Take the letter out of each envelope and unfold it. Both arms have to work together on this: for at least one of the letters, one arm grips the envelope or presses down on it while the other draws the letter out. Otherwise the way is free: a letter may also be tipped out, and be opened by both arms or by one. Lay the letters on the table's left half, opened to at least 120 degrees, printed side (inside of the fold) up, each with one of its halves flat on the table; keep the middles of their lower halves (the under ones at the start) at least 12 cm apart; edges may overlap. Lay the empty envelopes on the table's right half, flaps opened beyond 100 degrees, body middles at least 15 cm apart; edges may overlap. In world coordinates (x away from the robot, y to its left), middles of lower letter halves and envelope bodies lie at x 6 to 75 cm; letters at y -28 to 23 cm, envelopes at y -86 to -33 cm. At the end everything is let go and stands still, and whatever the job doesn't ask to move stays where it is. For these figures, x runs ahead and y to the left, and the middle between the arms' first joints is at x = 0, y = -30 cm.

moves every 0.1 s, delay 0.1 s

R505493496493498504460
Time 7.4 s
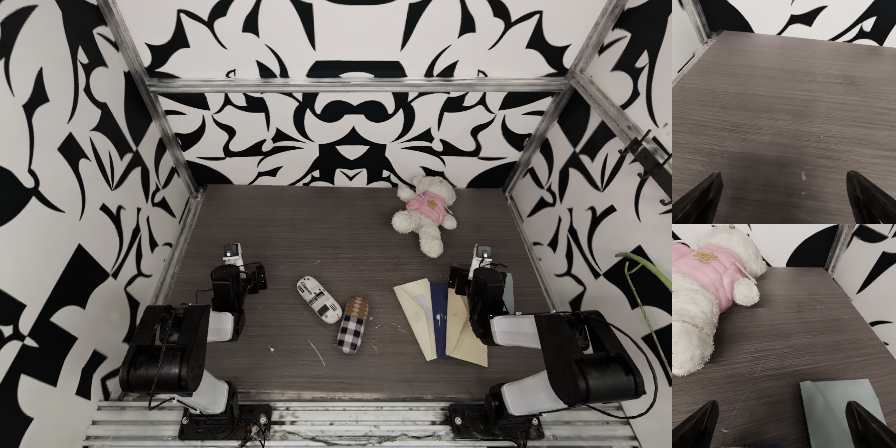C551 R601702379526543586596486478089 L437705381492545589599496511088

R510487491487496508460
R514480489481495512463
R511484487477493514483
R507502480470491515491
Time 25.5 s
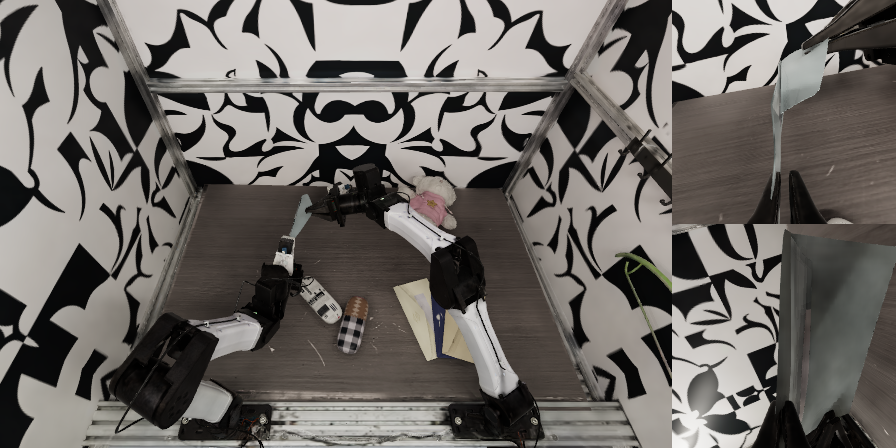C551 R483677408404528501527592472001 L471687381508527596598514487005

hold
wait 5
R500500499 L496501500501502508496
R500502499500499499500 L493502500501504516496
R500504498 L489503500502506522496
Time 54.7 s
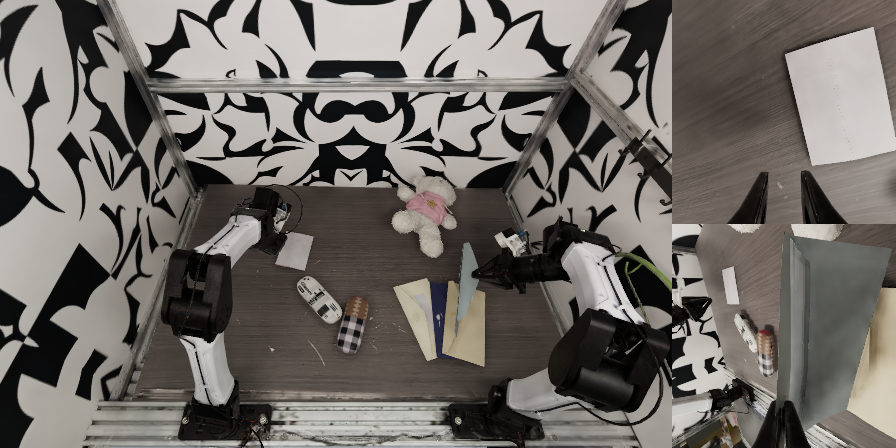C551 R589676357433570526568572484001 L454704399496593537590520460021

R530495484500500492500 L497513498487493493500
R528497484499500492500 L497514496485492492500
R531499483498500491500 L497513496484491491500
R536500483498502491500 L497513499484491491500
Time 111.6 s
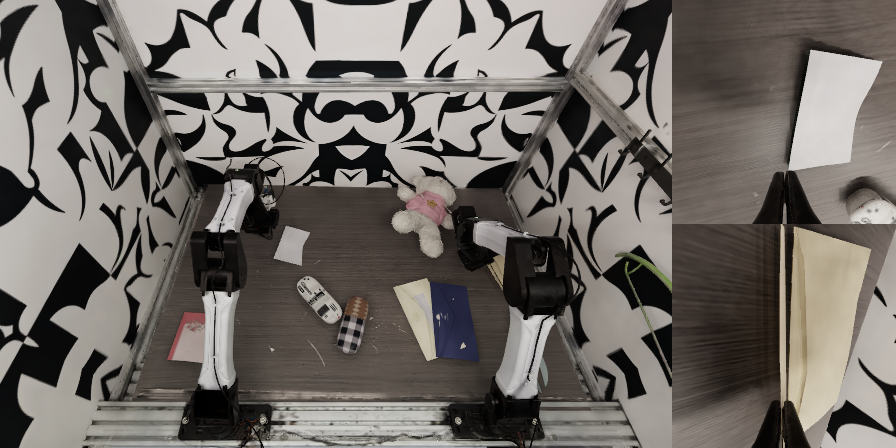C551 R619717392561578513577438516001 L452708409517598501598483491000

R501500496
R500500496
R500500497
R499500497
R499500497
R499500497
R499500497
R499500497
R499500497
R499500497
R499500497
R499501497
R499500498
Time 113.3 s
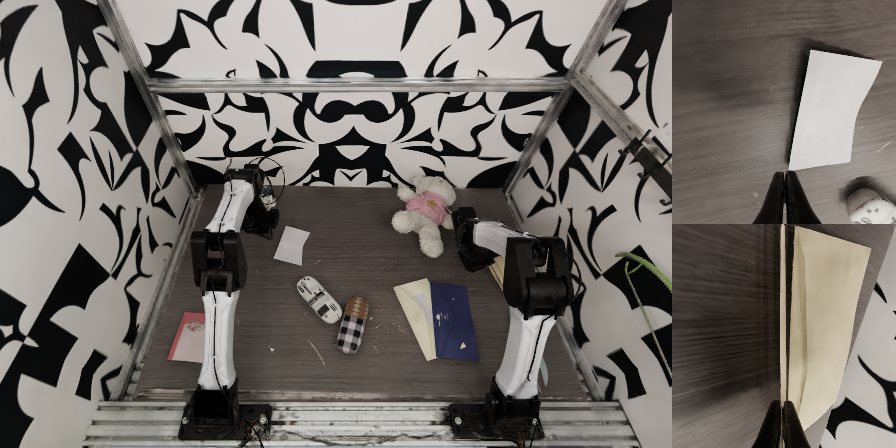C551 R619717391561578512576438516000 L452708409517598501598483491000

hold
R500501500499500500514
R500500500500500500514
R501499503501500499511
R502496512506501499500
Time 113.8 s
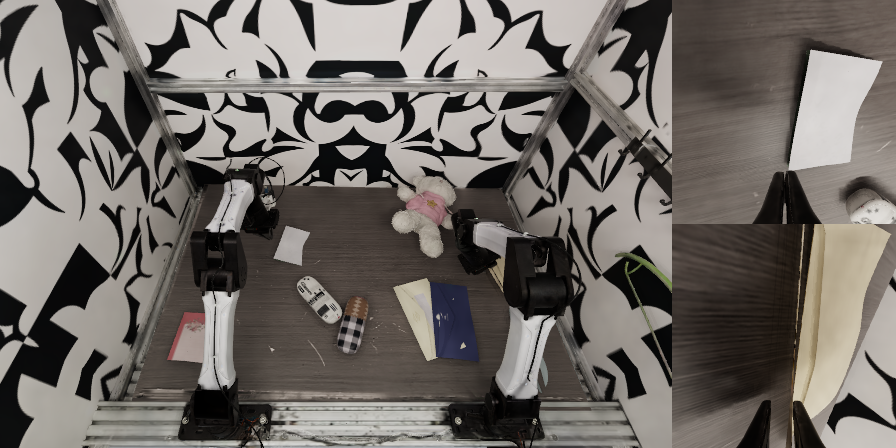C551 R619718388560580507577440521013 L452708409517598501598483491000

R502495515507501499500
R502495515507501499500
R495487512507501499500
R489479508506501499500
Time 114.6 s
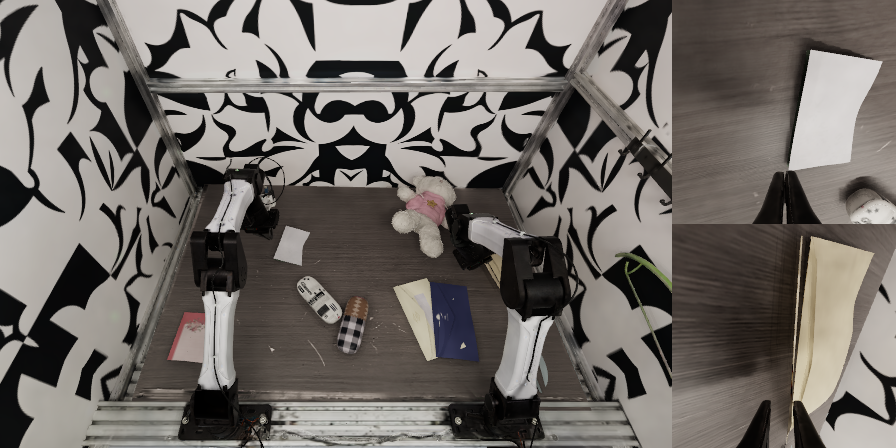C551 R613713391559580511577440520014 L452708409517598501598483491000

R477456496502504506500
R473454496501505508500
R477462494501504507500
R474465492500504508500
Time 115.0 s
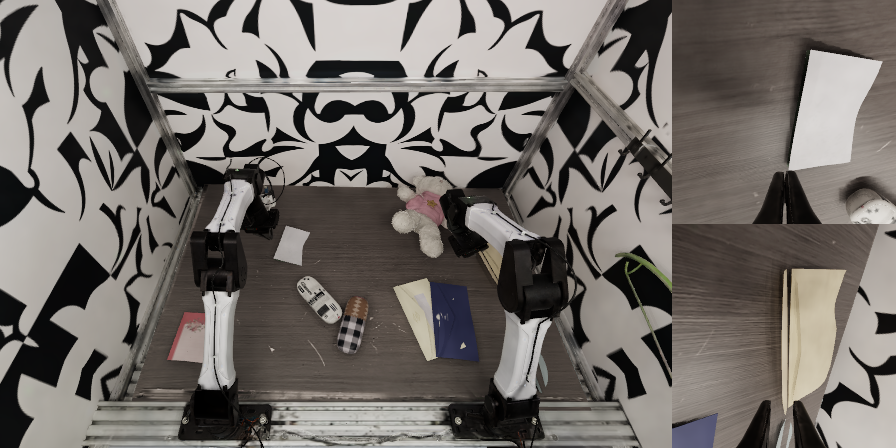C551 R608703393556582512580442517014 L452708409517598501598483491000

R471468491499504509500
R467465494499504509500
R460476496499505513500
R456491493497507517500
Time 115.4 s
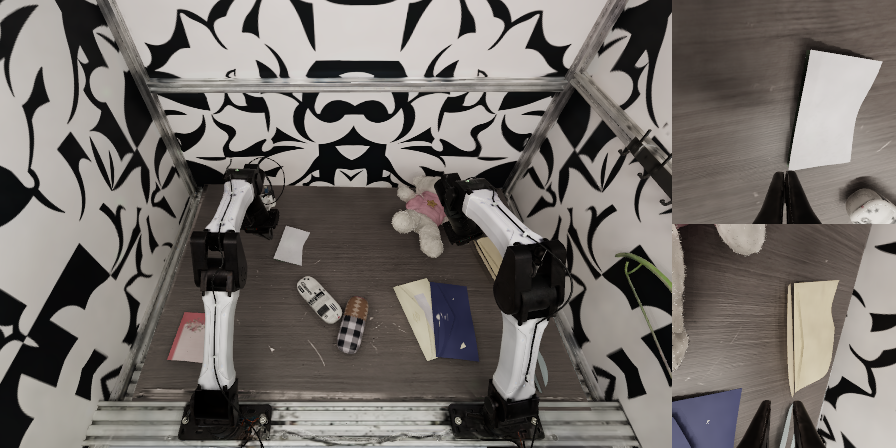C551 R598689396549586515585449513014 L452708409517598501598483491000

R465505490494507515500
R462508490494507517500
R458505493496508519500
R461502496498507518500
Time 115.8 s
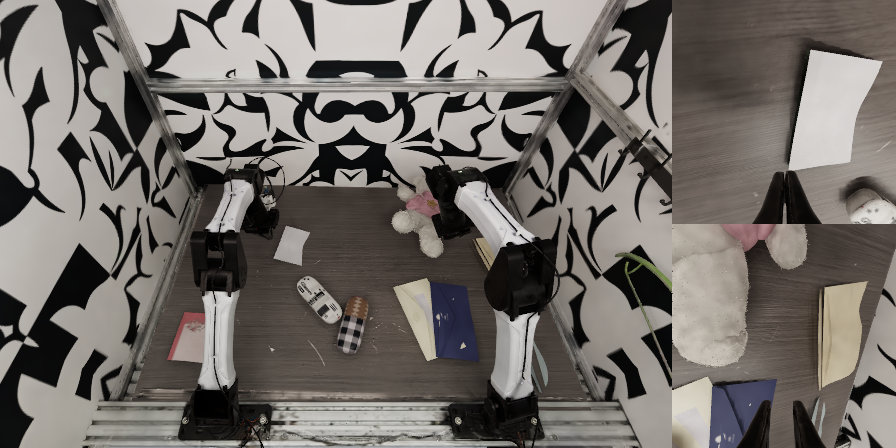C551 R587688396536593512592463509014 L452708409517598501598483491000

R457501497499507519500 L501502501501501500500
R454502497498507520500 L501503502501503500500
R457503498498506518500 L501504502501503500500
R454503499498507519500 L502511506501505500500
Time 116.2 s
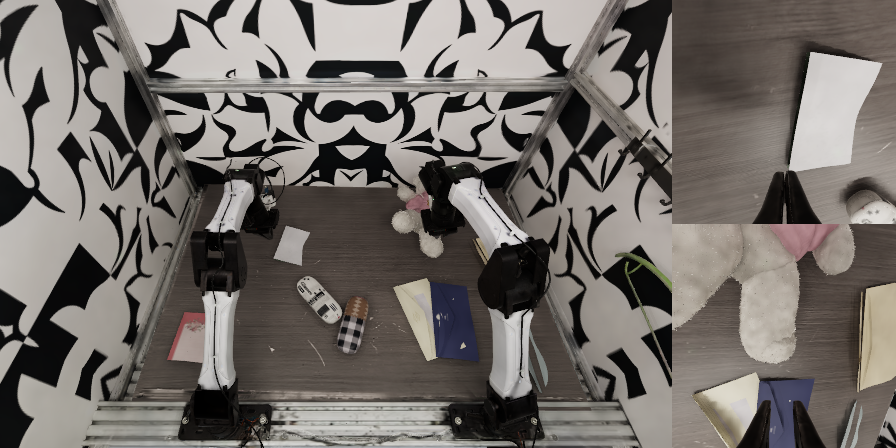C551 R576688397520597512598480504014 L452708409517598501598483490000

R452503499498507520500 L503519510502507500500
R455502500498507519500 L504522512502508500500
R452501501499507520500 L504521512503508500500
R450500503499507521500 L505517513504508500500
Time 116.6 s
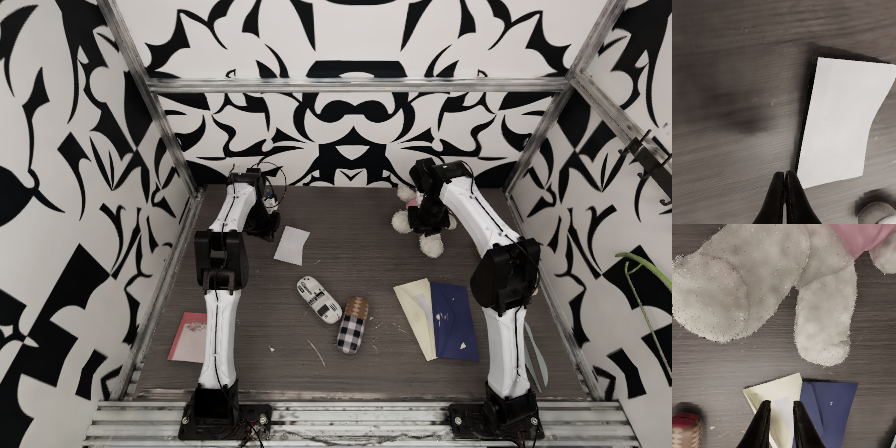C551 R563689398503599511600497499014 L452715411517598500598483486000

R453500504500507520500 L505512512504507500500
R450500506501507521500 L505510509502506500500
R448500507501507521500 L505509506500504500500
R451501506500506520500 L505507503499503500500
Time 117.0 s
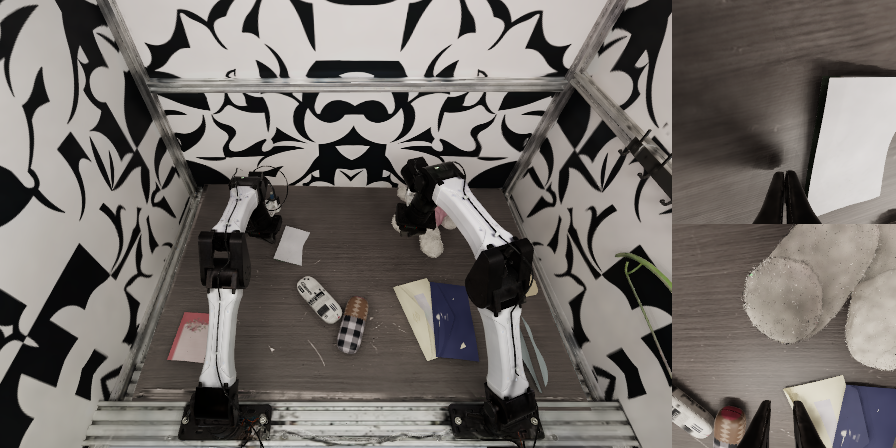C551 R551689399487598512599514493014 L452720413517598501597483482000

R450507506500506520500 L505504499498503500500
R449511506500506521500 L505501496498503500500
R452513506500506520500 L505499496499503500500
R450512507501506521500 L504498497
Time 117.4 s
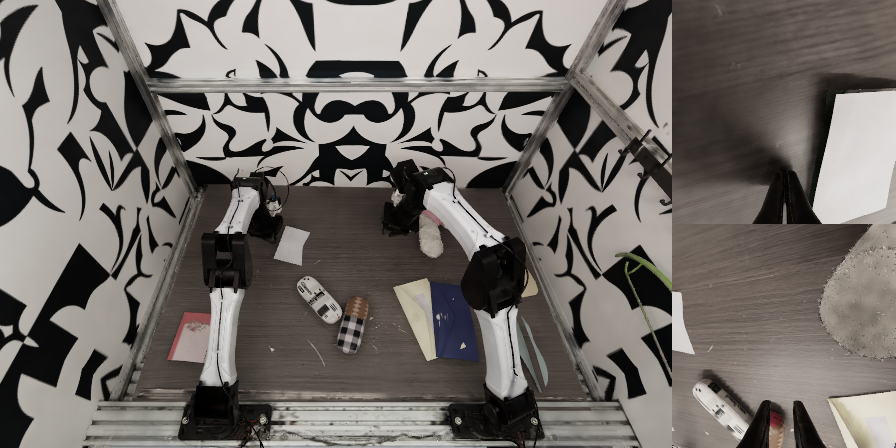C551 R539692400472595513595530488014 L452722414517598500597483481000

R448510510502506522500 L504498497
R448510510503506522500 L504498497
R447510511503506523500 L504498497
R447511511503506523500 L503498497
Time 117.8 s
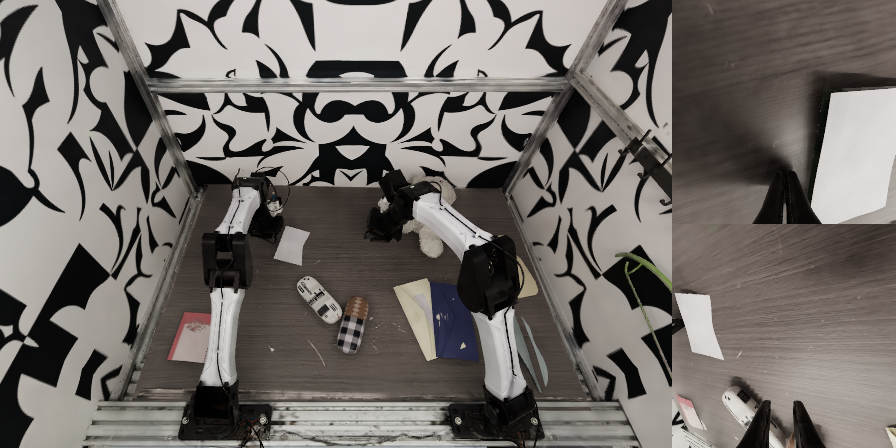C551 R526698401457589515588545483014 L453722414517598500596483480000

R447510512504506523500 L501498498
R446511512503505521500 L499498499
R446512511503504518500 L499498499
R445513511502504516500 L499498500
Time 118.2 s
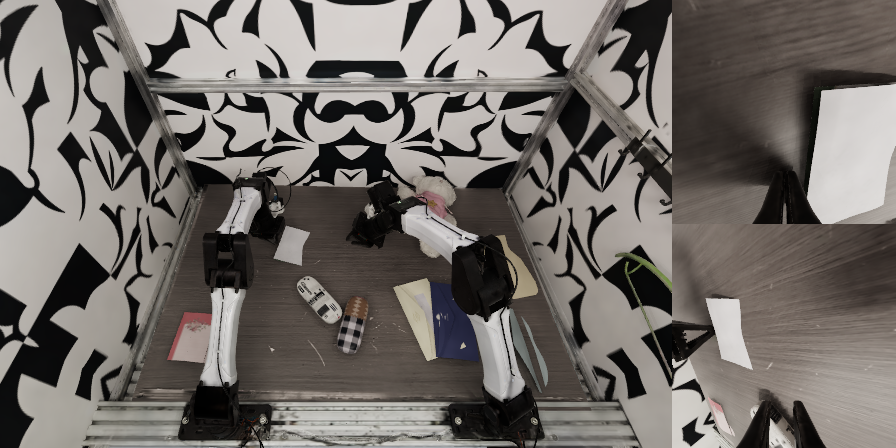C551 R513704403444580519578560479014 L454722414517598499596483479000

R459507508502503513500 L499498500
R460506508502502512500 L499498500
R458504510503502511500
R453506511503502511500 L499498501
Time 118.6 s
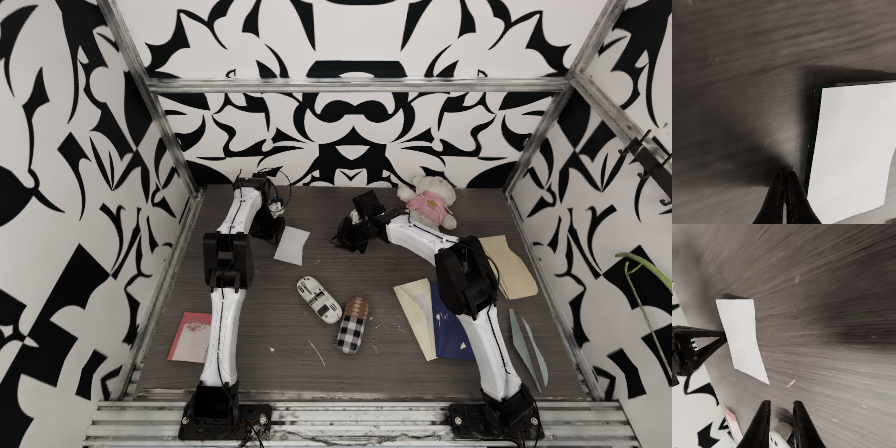C551 R501710404437575521571566477014 L454722413517598499596483479000

R459503508503501510500 L500498501
R466505507502501509500 L500498501
R474504509503502508500 L500498501
R477505510503502508500 L500498501
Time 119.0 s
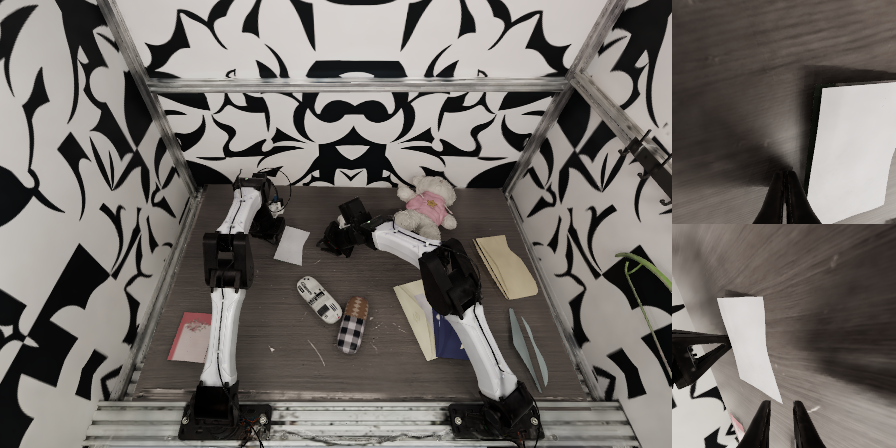C551 R491715405434571522567570476014 L454722413517598499596483479000

R482502507503501507500 L500498501
R484502505503500506500 L500498501
R486501505504500505500 L500498502
R487502505503500505500 L500498502
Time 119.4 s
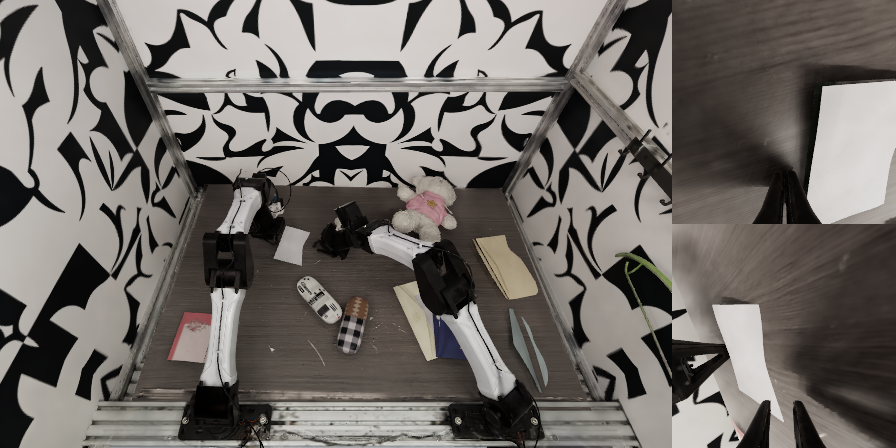C551 R488718406432569523565572475014 L454722413517598498596483479000

R488504503503500504500 L500498502
R489504502502499503500 L500498502
R490503502502499503500 L500498502
R490504502502499503500 L500498502
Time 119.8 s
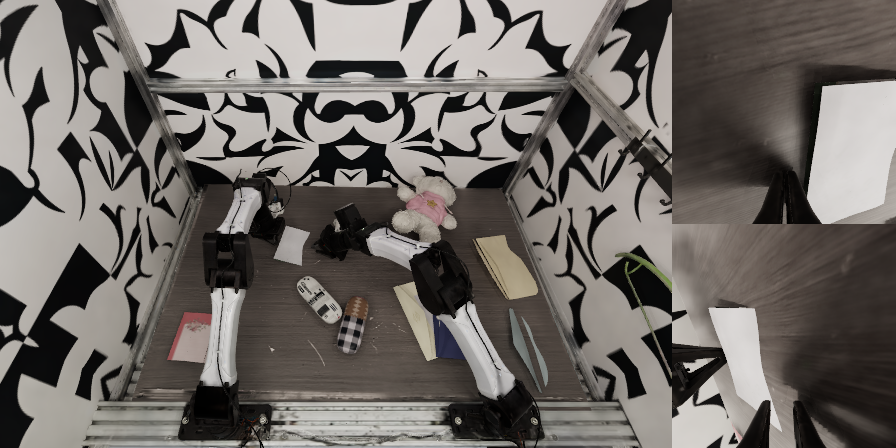C551 R487721407431569524564573475014 L454722413517598498596483479000

R490504503503499503500 L500498502
R490502503503499503500 L500498502
R491502501502499503500 L500498502
R492502500 L500498502
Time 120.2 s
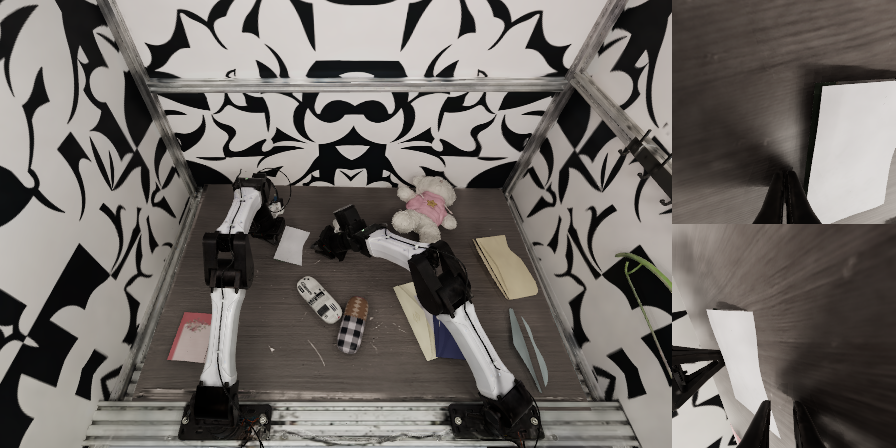C551 R487722407431568525563574476014 L454722413517598498596483479000

R492502500 L500498501
R493502500
R493502500
R494502499
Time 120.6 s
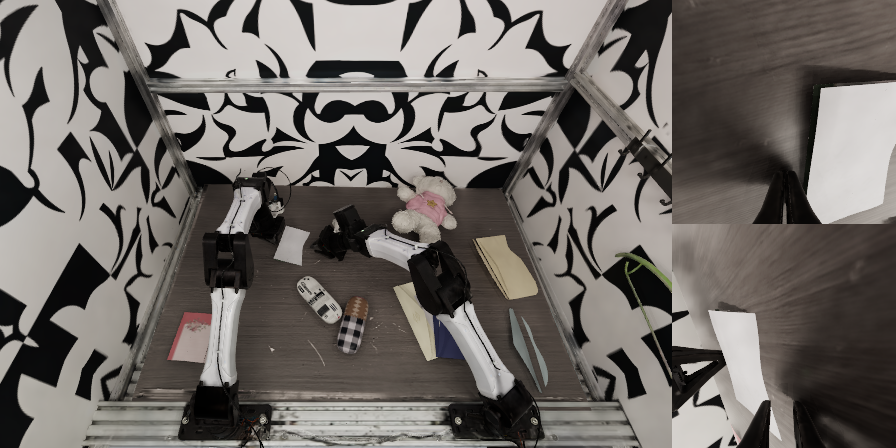C551 R486722408430567525563574477014 L454722413517598499596483479000

R495502498
R497502498
R499502498
R500502498
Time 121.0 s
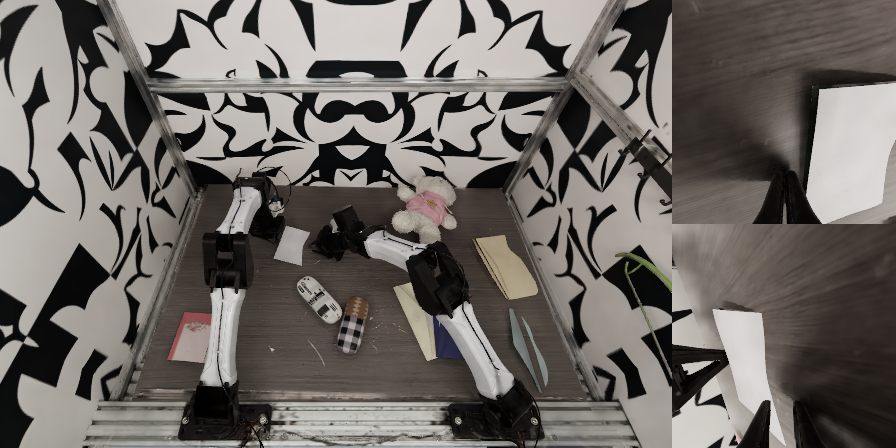C551 R485722408429566525562576478014 L454721414517598500596483479000

R501502498 L500502499
R501502498 L500503499
R501502498 L500502499
R501502498 L500502499
R501502498 L500502499
R501502499 L500502499
R501502499 L500502499
R501502499 L500502499
R501502499 L500502499
R501502499 L500502499
R501502499 L500502499
R501502499 L500502499
R501502499 L500502499
R501502499 L500502499
R502505499500500499487
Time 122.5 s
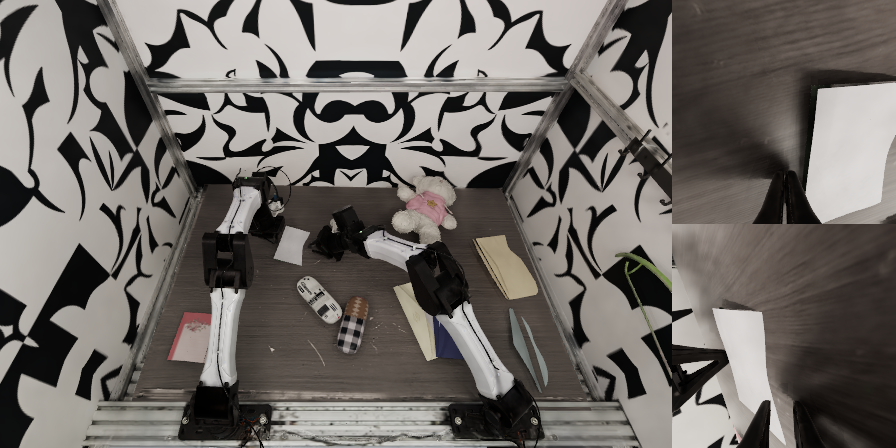C551 R484722408429565525561576478014 L454721414517598500596483478000

R502508498499500499487 L501502499
R502507499 L503502499
R501505500 L504502499
R501504500 L512502497
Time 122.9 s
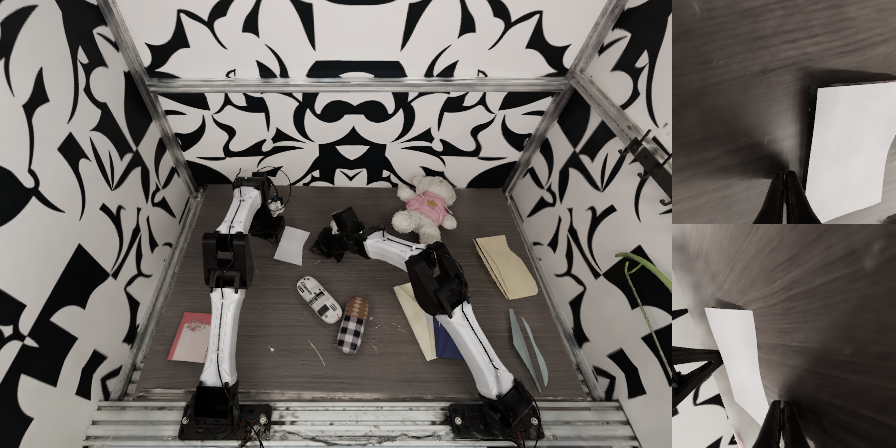C551 R485723407429566524562575477000 L454721414517598500596483479000

R501505500 L519502495
R501504500 L525501495
R500500500 L500500500500500500500
L500500500
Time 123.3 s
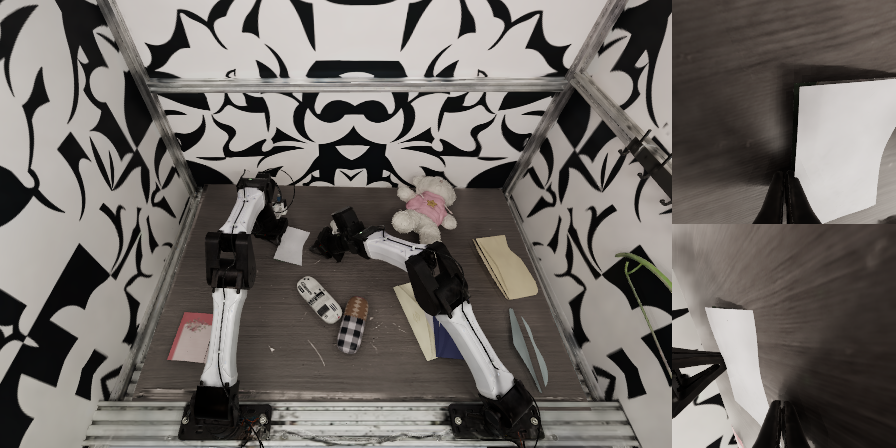C551 R485723407429566524562575477000 L457722412517599498596483478000

L498499501
hold
L498499501
L498499501
R501502500 L498498503
R502504500 L498496504
R502504500 L499498503501500500500
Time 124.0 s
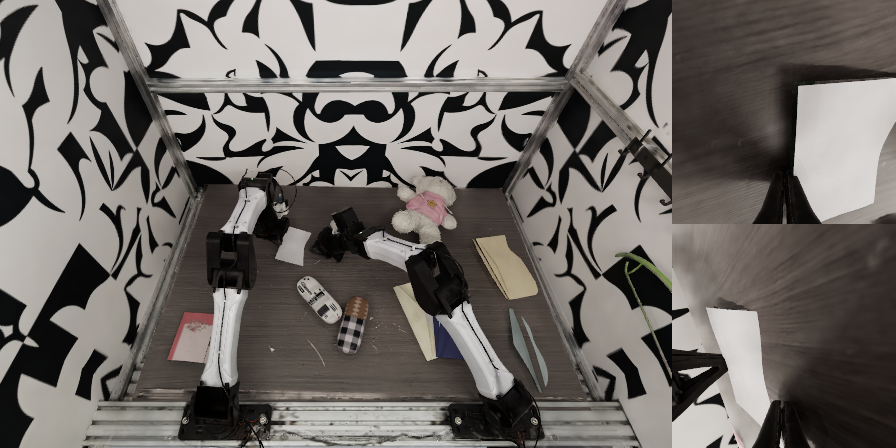C551 R485723407429566524562575477000 L458720413517599499596483478000

R502504500 L500505499
R502504500 L506510494
R502504500 L512509494
R502504500 L515509493
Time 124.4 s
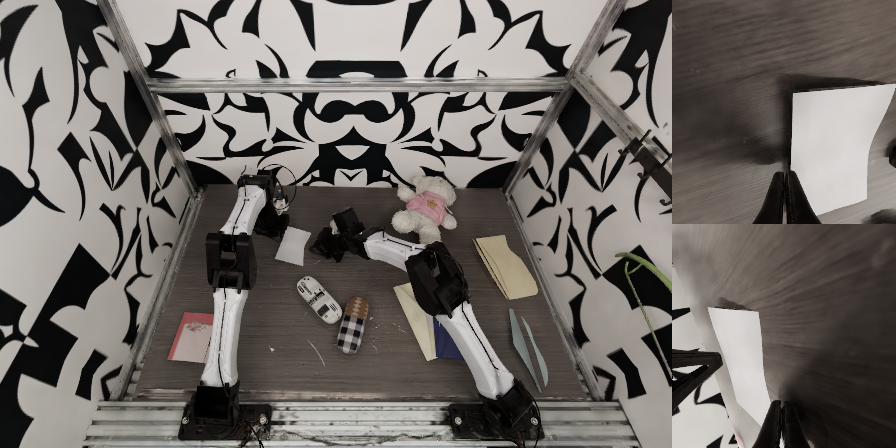C551 R484723407428565525561576478000 L458719414517599500596483478000

R502504500 L518506495
R502504500 L514501499502500497500
R502504499 L508497502503500493500
R502504499 L502496503504500485500
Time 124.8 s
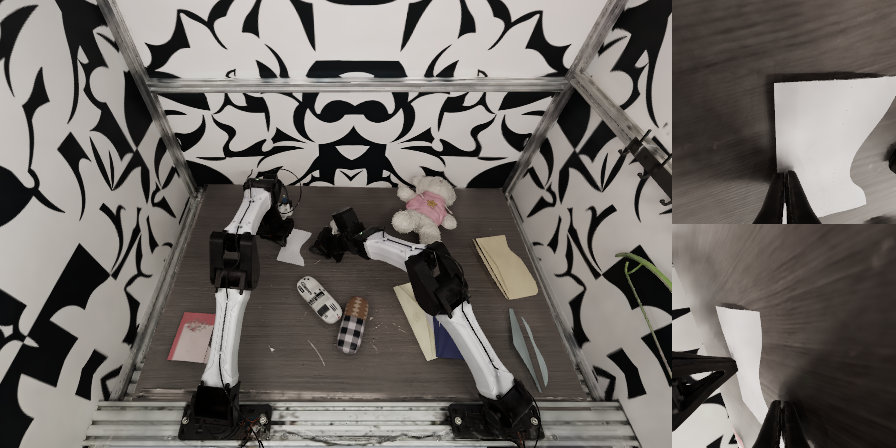C551 R484723407428565525561576478000 L461722411518598497596482478000

R502504499 L499495504504502479500
R502504499 L493494505504503475500
R502504499 L489493506505504474500
R502504499 L490493506505505473500
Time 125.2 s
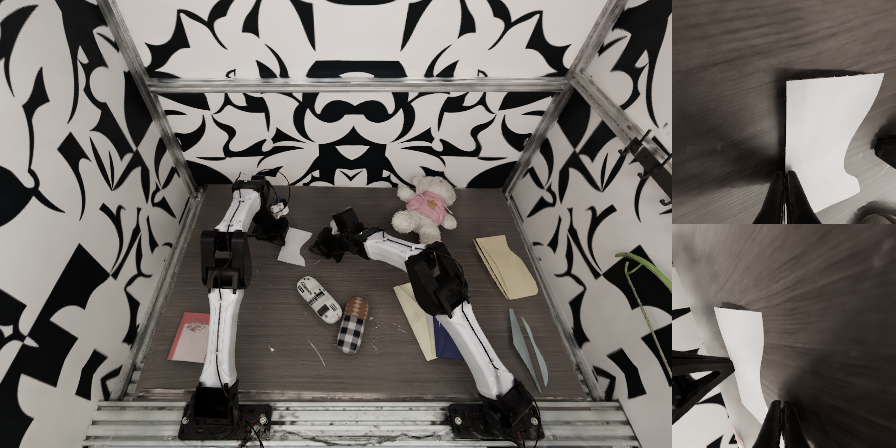C551 R484723407428565525561576478000 L459720412535594499591466479000

R502504499 L494495504505506472500
R502504499 L500498502504507472500
R502503499 L505502497502507472500
R502503499 L509504495501506479500
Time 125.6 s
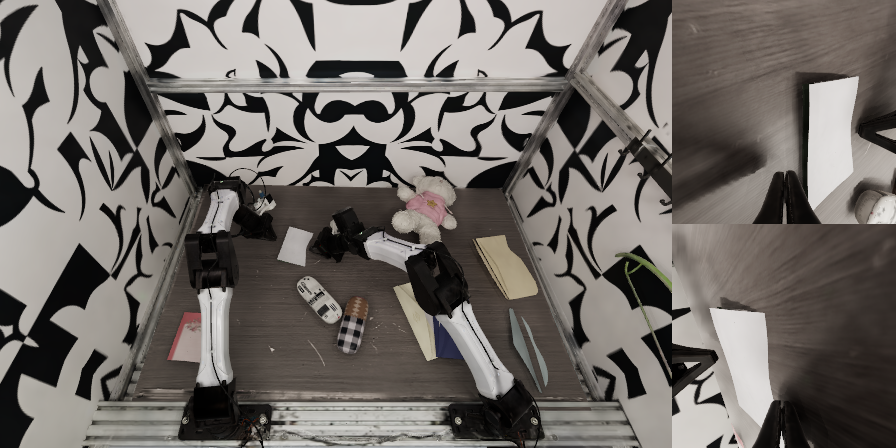C551 R484723407428565525561576478000 L453718415556583503580446474000

R502503499 L511505494500504486500
R502504499 L514504495499503491500
R502504499 L514506495498502494500
R502503499 L521507493495502496500
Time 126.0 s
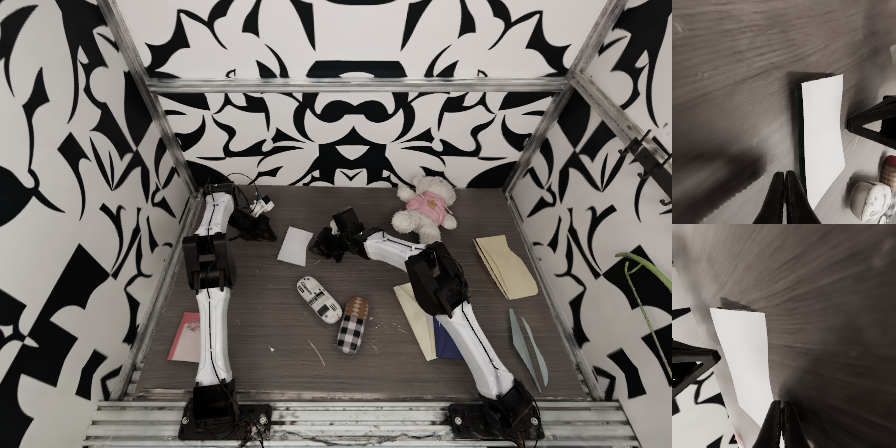C551 R484723407428565525561576478000 L454718414565576502573438472000

R502503499 L529508491492501498500
R502504499 L539508489490501500500
R502504499 L542509488489500502500
R502502499 L538509488489499505500
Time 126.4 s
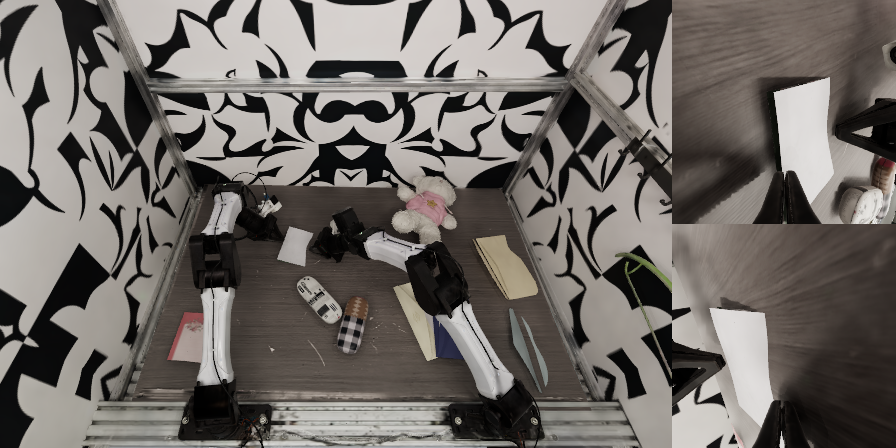C551 R484723407428565525561576478000 L462718413566575498572436473000

R502500499 L530509490490498507500
R502488499 L521506494493497509500
R503477499 L515505496495497510500
R510466498 L509505498498497510500
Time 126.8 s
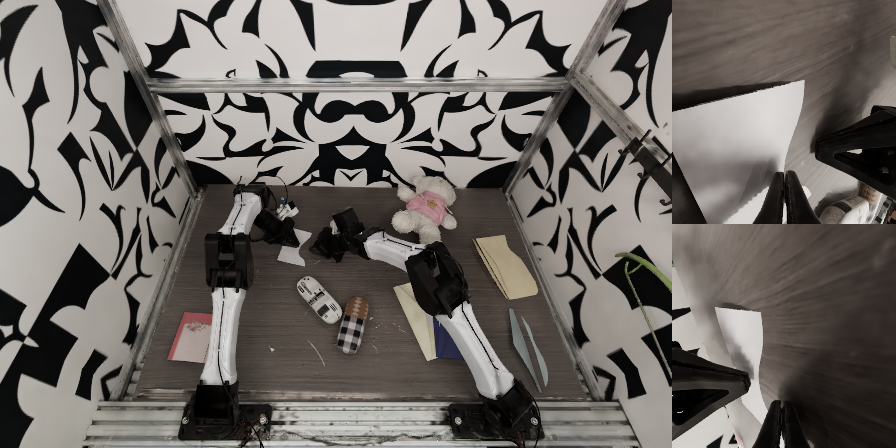C551 R484723407428565525561576478000 L473720410561579490576438479000

R517456497 L504503500500498510500
R515456499 L501501501501498508500
R516452502504501502500 L500501501502499507500
R516448508507501505500 L500502501502500506500
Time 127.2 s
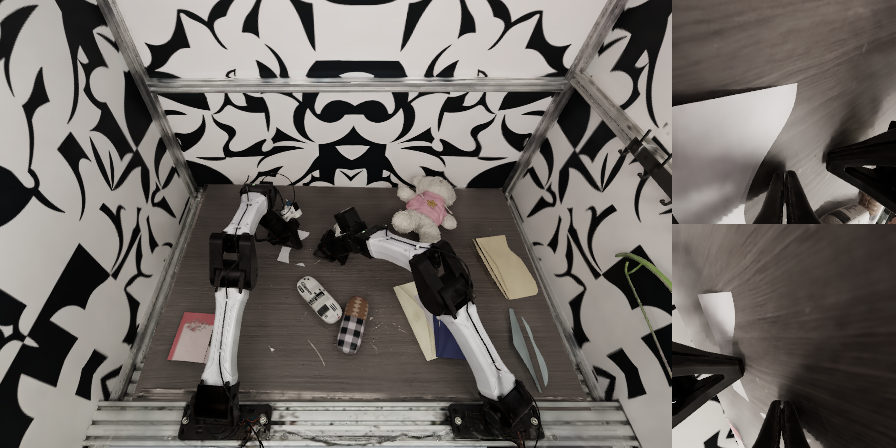C551 R489723403432571520565570473000 L474721409556582490580443482000

R516445509508500505500 L500502501502500506500
R513443513510500507500 L500502501502500505500
R507441514511499508500 L500502501502500505500
R503440513511499509500 L500502501502501505500
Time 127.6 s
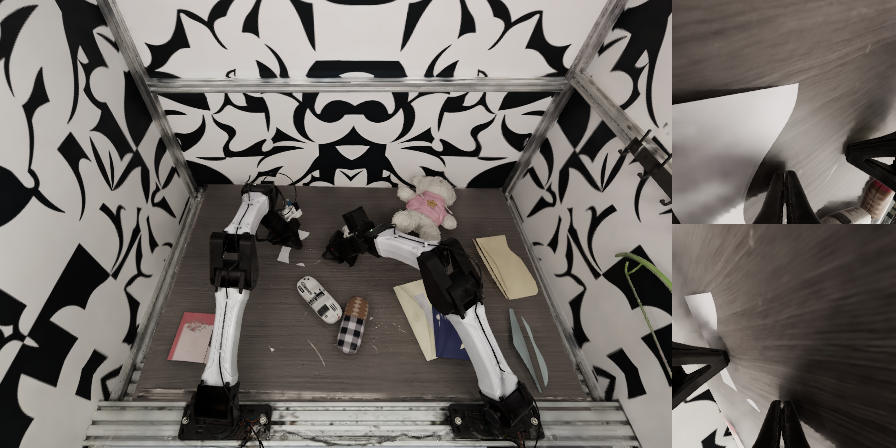C551 R496722401435574518567567469000 L474721409554584490582446482000

R499439514512499509500 L500502501502501504500
R499440514512499509500 L500502501502500503500
R500441514511499509500 L500503501
R501441514511499509500 L500503501
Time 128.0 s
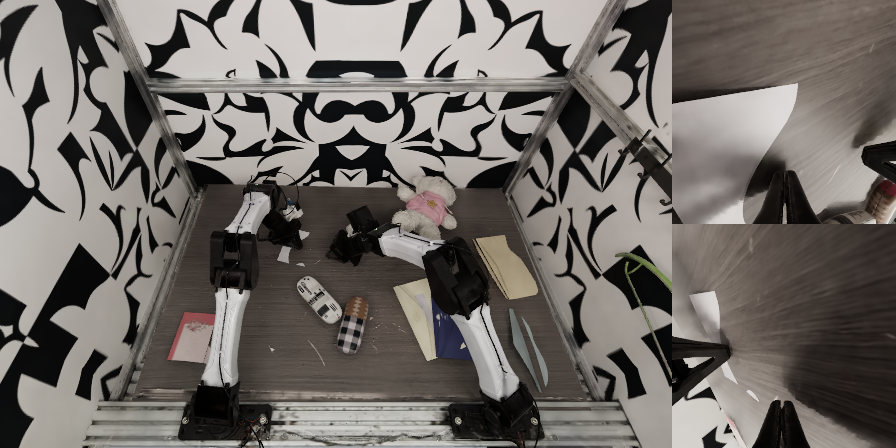C551 R498720400435574518567567469000 L474721409551586492584449481000

R500443514511499509500 L500503501
R497445514511498509500 L500502501
R494446514511498509500 L500502501
R493447514511498509500 L500502501
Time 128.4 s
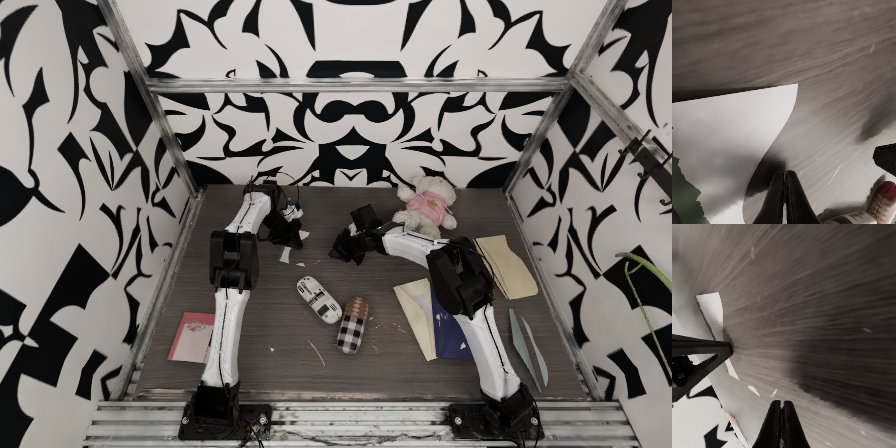C551 R500719400435574518567567469000 L474721409550586492584449481000

R493447515511499509500 L500502501
R493447516512499509500 L500502500
R493450515511499508500 L500502500
R493460513510499507500 L500502500
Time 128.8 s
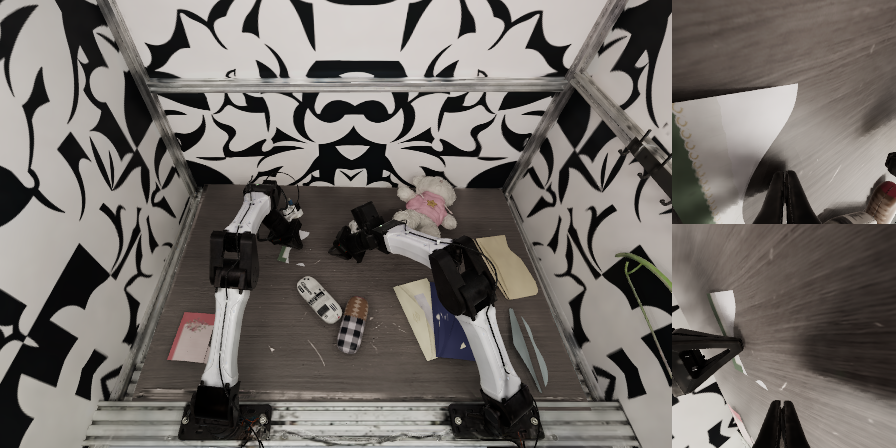C551 R500714401433571520566570472000 L474721409550586492584449481000

R494475510507500505500 L500502500
R496490506503500503500 L500502500
R499500502 L500502500
R500502501
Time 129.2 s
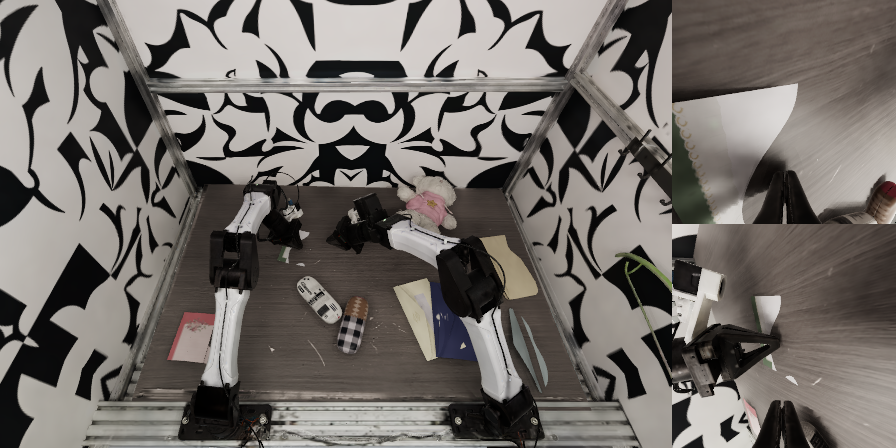C551 R498705403429566525562575478000 L474721409550586492584449481000

R500503501
R500504501 L500502500
R500504500 L500502500
R501505500 L500502500
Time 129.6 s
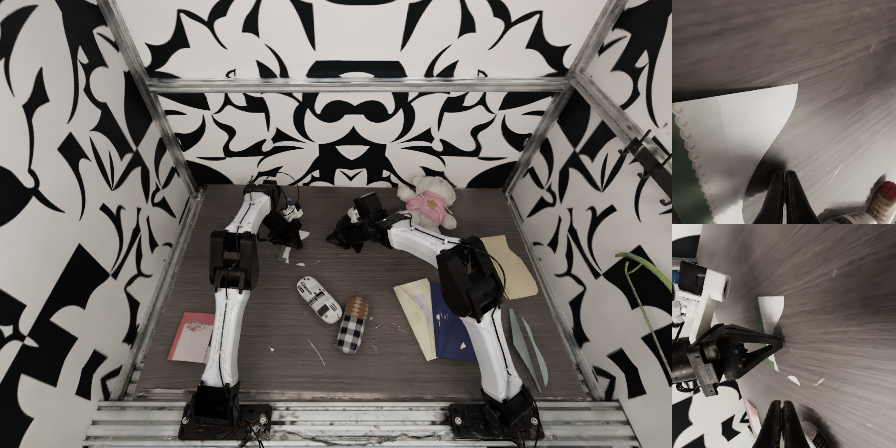C551 R498705404429565525562576478000 L474721409550586492584449481000

R501505499 L500502500
R501505499
R501505499
R500505499
R500505499
R500505499
R500505499
R501505499
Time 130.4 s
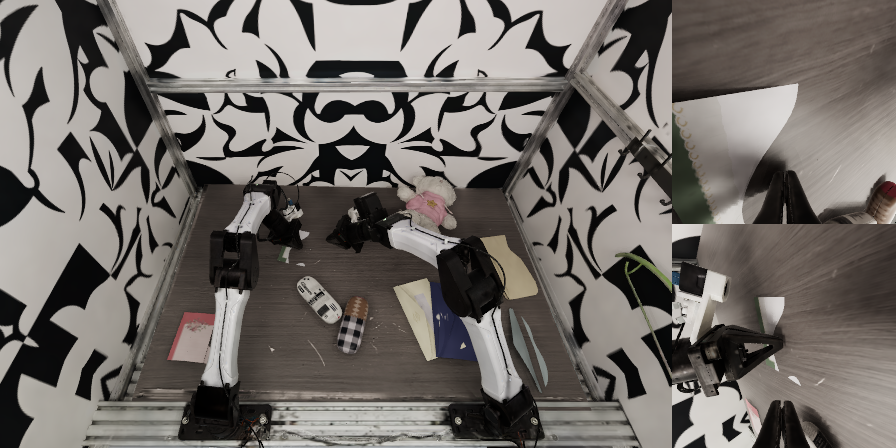C551 R498705404429565525561576478000 L474721409550586492584449481000

R500505499
R500505499
R491515502 L497495501500500503500
R481525505 L494488503500500505500
R475529507 L492483503501500505500
R474528505 L478481500501499510500
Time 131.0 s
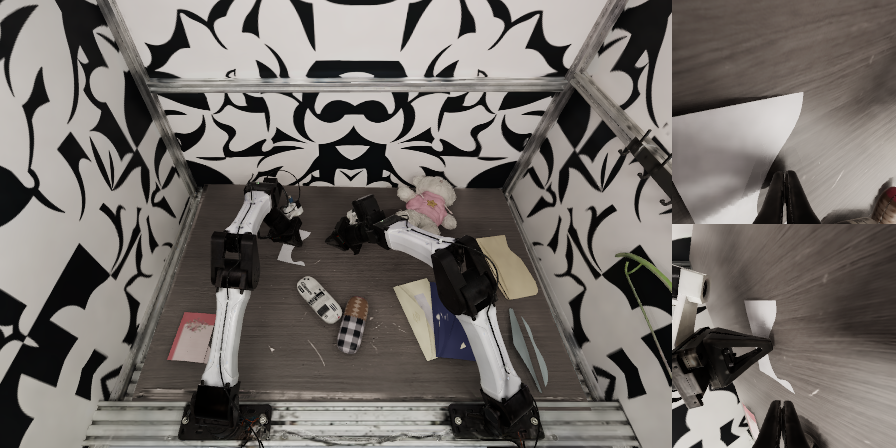C551 R497711406429566524562575475000 L474721412547588496586453478000

R476521502 L467482496500499513500
R482510503504500501500 L468482496501499512500
R488505505504500501500 L467482499502499513500
R491503505504501501500 L467485498503499512500
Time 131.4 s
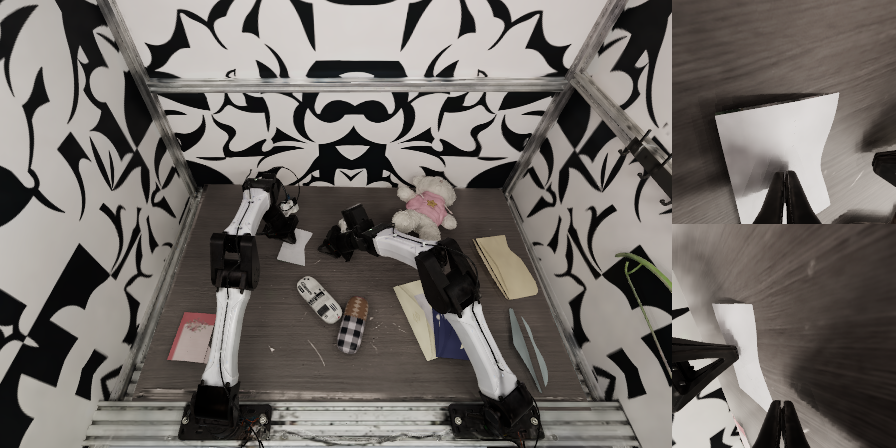C551 R491720406429567523562574475000 L468720413536593498591465478000

R491503504503500500500 L469484498503500512500
R492503502 L474482498503500509500
R492504501 L477486499503500509500
R493503499 L480489499502500508500
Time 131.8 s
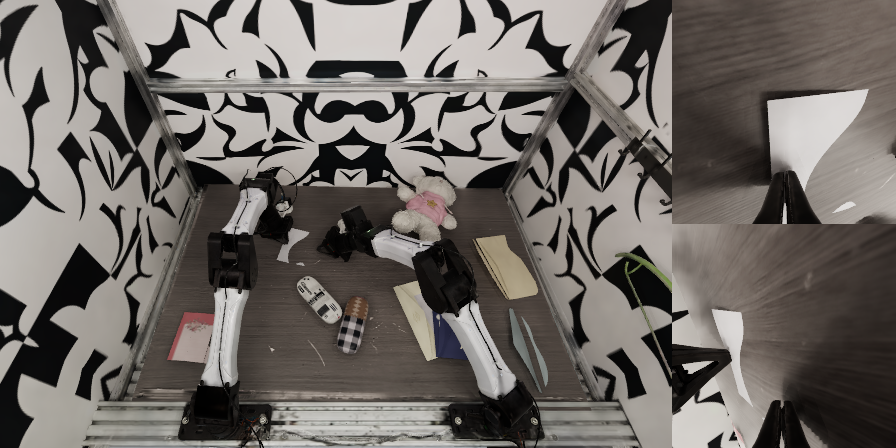C551 R490722407429567524562574475000 L462721414526596499594474478000

R493503499 L482491499502500508500
R493503499 L483493498501499507500
R494503499 L485495498500500506500
R495503498 L488498497499500505500
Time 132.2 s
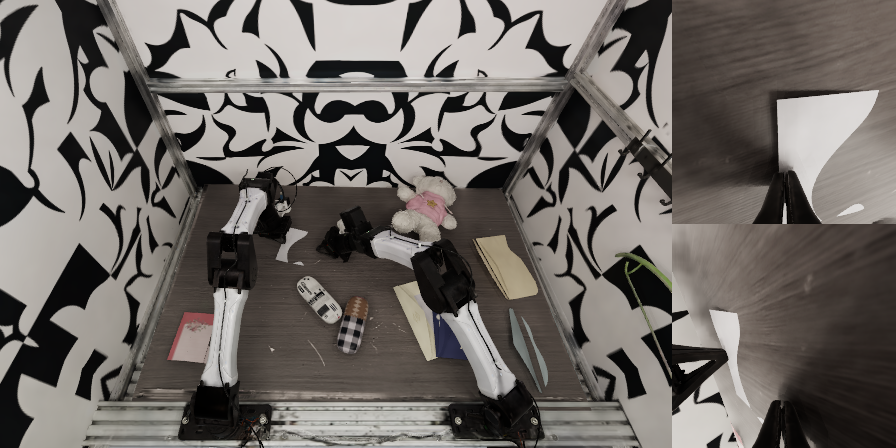C551 R490723407429566524562575476000 L460721414522598501595479478000

R495503498 L489501497498500505500
R495503497 L490501496498500504500
R495503497 L493501495497500502500
R496503497 L495500494497500501500
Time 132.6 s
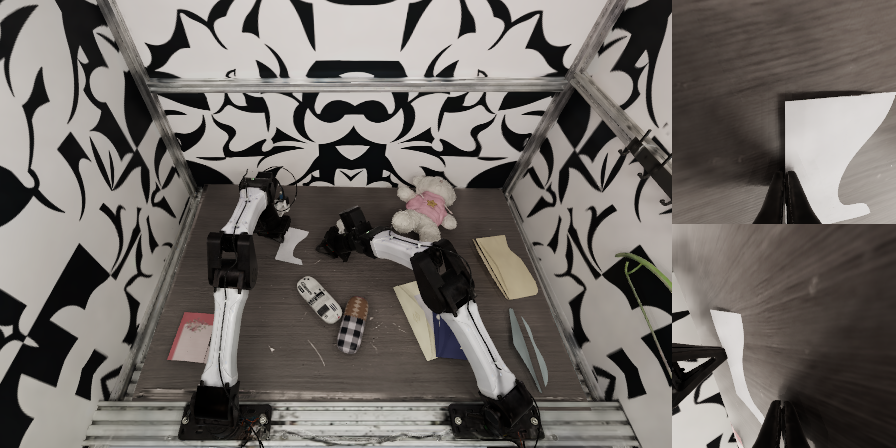C551 R489723408429566525562575477000 L459722415518598502596482478000

R498503498 L495500494497500501500
R500503499 L495500493497500500500
R501503499 L496500493497500500500
R501503499 L496500493497500500500
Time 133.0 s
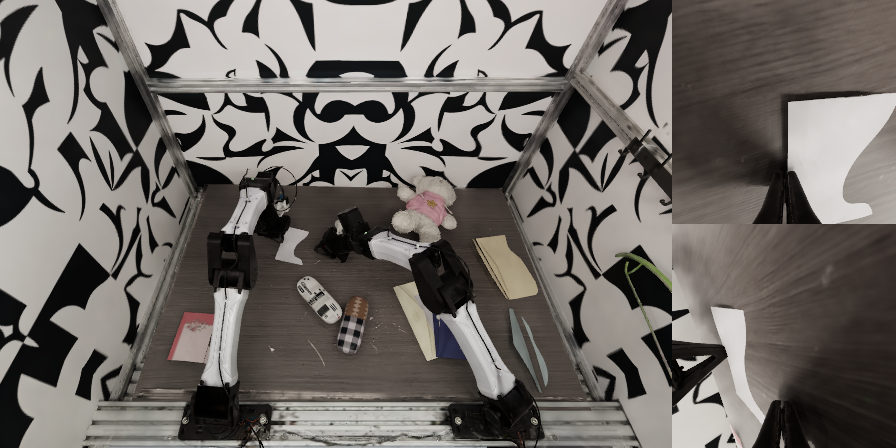C551 R488723407429566525562575477000 L458722415518598502596483478000

R501503498 L496500493497500500500
R501502498 L497500494497500500500
R501502498 L498500495
R501502498 L500499497
R501502499 L502499499
